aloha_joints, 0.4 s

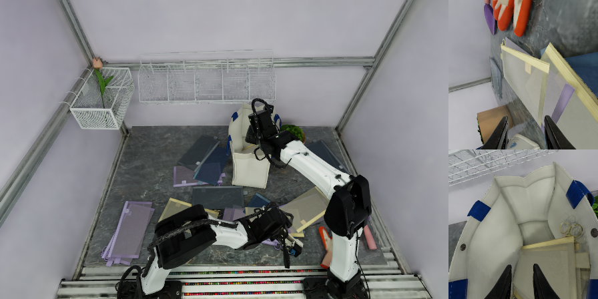R joints 32 114 105 -32 24 34, 510 -75 242, 81 1 -59, -14 -97 -22, 25. L joints -68 115 60 22 -9 87, 219 -176 72, 44 -72 -54, -27 47 -84, 39. Camera -109 70 900, 63 -2 -78, -2 -100 0
[-1.182, 2.001, 1.054, 0.390, -0.154, 1.515, 0.41, 0.557, 1.984, 1.839, -0.555, 0.412, 0.594, 0.27]

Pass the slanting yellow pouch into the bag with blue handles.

[-1.182, 2.001, 1.054, 0.390, -0.154, 1.515, 0.42, 0.346, 1.704, 1.713, -0.833, 0.166, 0.296, 0.00]
